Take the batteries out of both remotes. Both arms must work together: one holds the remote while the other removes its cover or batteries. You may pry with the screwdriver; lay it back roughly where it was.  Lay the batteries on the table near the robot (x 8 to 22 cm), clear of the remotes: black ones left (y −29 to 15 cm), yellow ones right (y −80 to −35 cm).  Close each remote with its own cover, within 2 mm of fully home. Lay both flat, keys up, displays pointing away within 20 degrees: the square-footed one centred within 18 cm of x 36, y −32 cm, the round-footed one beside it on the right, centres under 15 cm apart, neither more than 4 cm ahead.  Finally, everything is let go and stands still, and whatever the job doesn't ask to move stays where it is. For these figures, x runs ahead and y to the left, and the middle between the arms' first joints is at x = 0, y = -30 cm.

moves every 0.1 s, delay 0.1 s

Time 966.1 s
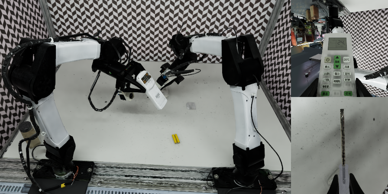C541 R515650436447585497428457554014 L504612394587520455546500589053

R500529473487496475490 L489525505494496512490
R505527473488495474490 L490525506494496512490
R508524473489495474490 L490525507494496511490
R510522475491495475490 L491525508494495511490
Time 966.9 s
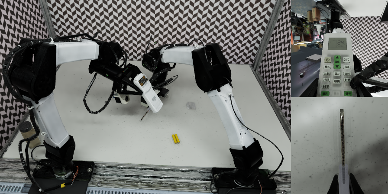C541 R507667424478594474412492546014 L501616394587523456543507590053

R515509496499501490490 L499506502500500503490
R514509496499501492490
R513508497500502493490
R513509497500502493490 L501498501
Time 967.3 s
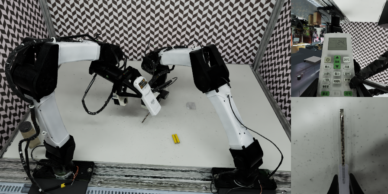C541 R508670423481594473411495546014 L501619394586526456543510590053

R513511497500502493490 L501497501
R513509497500502493490 L501497501
R513509497499502493490 L501497501
R513508497499502493490 L501497501
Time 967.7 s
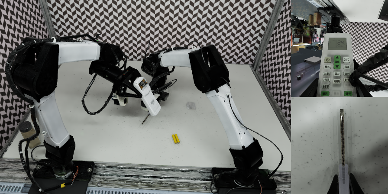C541 R508672423481595473411495546014 L501619394586527456543510590053

R513506497499502493490 L501497501
R513504497499502493490 L501497501
R514503497500502493490 L501497501
R514502497499501493490 L501498501
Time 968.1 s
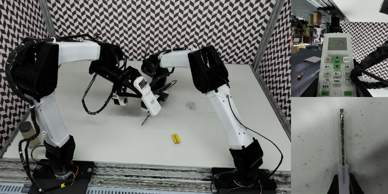C541 R508673423481595473411496546014 L501619394586527456543510590053

R514502496499501493490
R513501496499501494490
R513501496499501494490
R512501496499502495490
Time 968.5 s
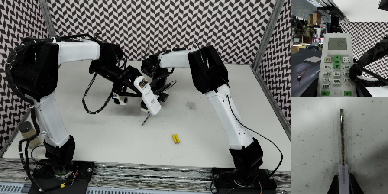C541 R508674423483595474411496546014 L501618394586527456543509590053

R510501496498501496490
R507500496498501497490
R503499497
R501499498
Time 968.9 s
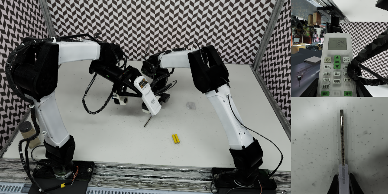C541 R510674423487596474411501547014 L501618394586527456543509590053

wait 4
R498499500
R498499500
R498499500
hold
R498499500
R498499500500500501520
R498499500500500501520
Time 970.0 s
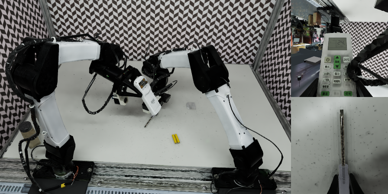C541 R511674422488595473412502547016 L501618394586527456543509590053

R498499501500500501516
R497499502
R497499503
R498499503
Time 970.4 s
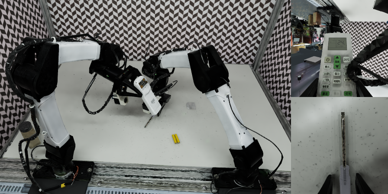C541 R511674421488595472412503547033 L501618394586526456543509590053

R498494503
R498489503
R499478503501501501500
R500468503500503501500
R504465502497508502500
R508465500494513502500
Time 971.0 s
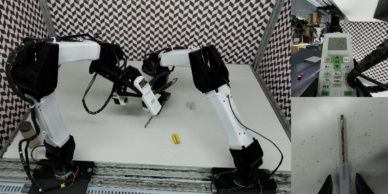C541 R511671422487595471412503548033 L501618394586526456543509590053

R513467498492518502500
R513466498491521502500
R512464497491522503500
R511465496490523503500
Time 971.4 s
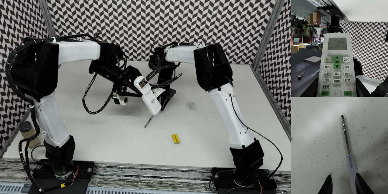C541 R516666422482592464422508561033 L501618394586526456543509590053

R510466495489523503500
R511469493488523503500
R511471492488523503480
R510471491487523503480
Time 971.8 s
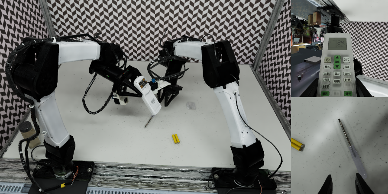C541 R520659422472587460437515576029 L501618394586526456543509590053

R508470492488523503489
R507470493488523503500
R507471493488523503500
R507471493488524503500
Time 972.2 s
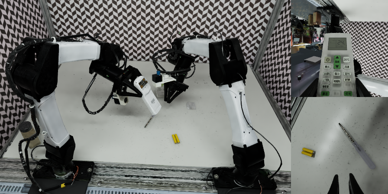C541 R524654421461581457456525586014 L501618394586526456543509590053

R506472494487524503500
R505472494487524503500
R503472495488523503500
R503473495488523503500
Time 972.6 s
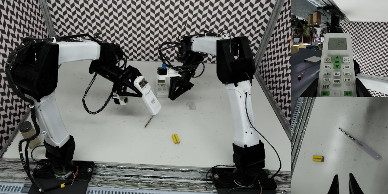C541 R527650420451576457477536590014 L501618394586526456543509590053

R502473496488524504500
R501474497488524504500
R500475498489524504500
R499475501490524504500
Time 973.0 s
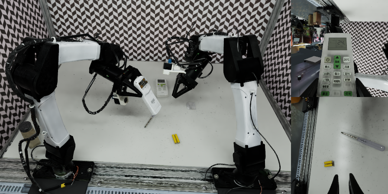C541 R530645418441569459498549587014 L501618394586526456543509590053

R497476502491524504500
R497476503491524504500
R496477503491524504500
R495478504491524505500
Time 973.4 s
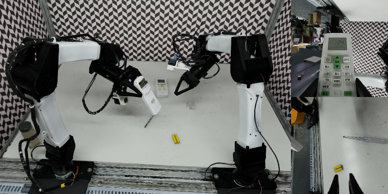C541 R531641417432564465517560578014 L501618394586526456543509590053

R494478505492524505500
R494479507492524505500
R493478508492524505500
R492479508492525505500
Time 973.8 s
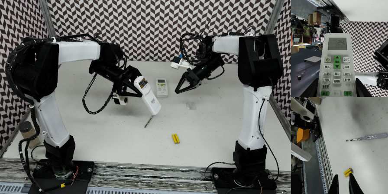C541 R531637416425560474534570564014 L501618394586526456543509590053

R491479508492525505500 L502502502
R491479509493525505500 L504504505
R490478511493524505500 L508508512
R489479511493524505500 L511512518
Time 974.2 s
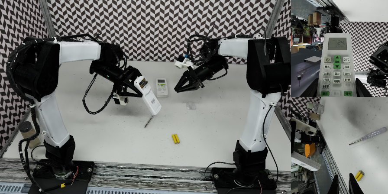C541 R530634415420558485547576544014 L501619395586526456543510590053

R488479511493524505500 L514515523
R487479511494524505500 L516516525
R485478511494523505500 L517516525
R486479513495523504500 L517515525
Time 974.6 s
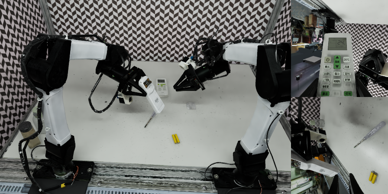C541 R529632415417556497554582520014 L505624403586526456542510590053

R487480514495524503500 L517515524
R488481514495525502500 L518516524
R488480515496525502500 L517515521
R489480515498523503500 L515513518
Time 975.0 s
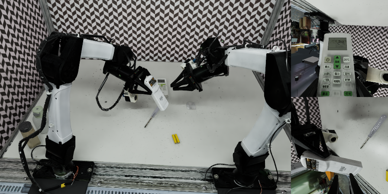C541 R526630414418557507556582496014 L510630411586526457542510590053

R491481516501519503500 L512510513
R491481516500520503500 L510507510
R489480516500522503500 L508506508
R487481515501519503500 L506504505
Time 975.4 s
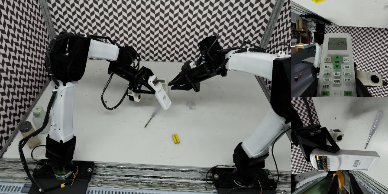C541 R524629415421559515555580476014 L513633416586526457542509590053

R488481516504516503500 L505503502
R489483519505514503500 L503502499
R491483518507511503500 L503501499
R490485517509507503500 L503501499
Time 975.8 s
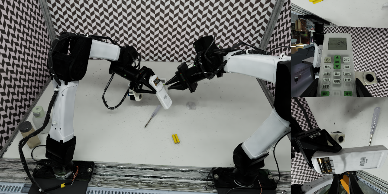C541 R521629415424562521552577463014 L514633417587526457542509590053

R490485517510505503500 L503501498
R490486516511503503500 L502501499
R491486515511502503500
R492486514511502503500
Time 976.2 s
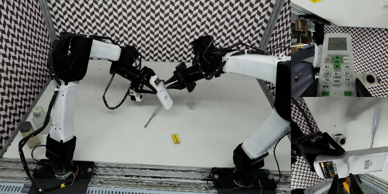C541 R520629416425562524551576460014 L514633417586526457542510590053

R493486514511501503500
R493487513511501503500
R493487513511501503500
R494487511510501503500
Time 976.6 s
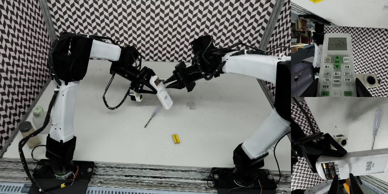C541 R519628417425562526550577461014 L515634417586526457542510590053

R495488510508501503500
R497490508506500503500
R498492505504500502500
R499495502
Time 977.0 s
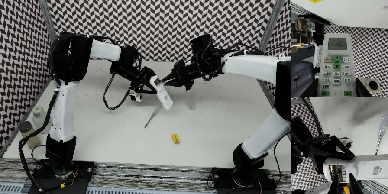C541 R518626419425559530549580465014 L515634417586526457542510590053

R500497501
R500498500
hold
hold
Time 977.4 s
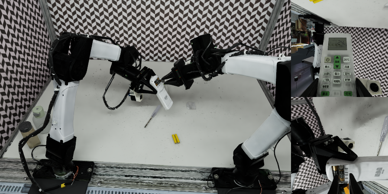C541 R518626420424558530548581467014 L515634417586526457542510590053

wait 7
R499499500
R498499500
R496500501501499501500
R493501502
R493502502
R492503502
R494503503
R495504503
R496505503
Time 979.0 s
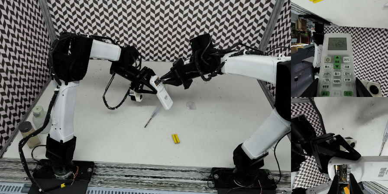C541 R517625419423557530548582468014 L515634417586526457542510590053

R496505503
R497505503
R497505503
R498504503
R498502502
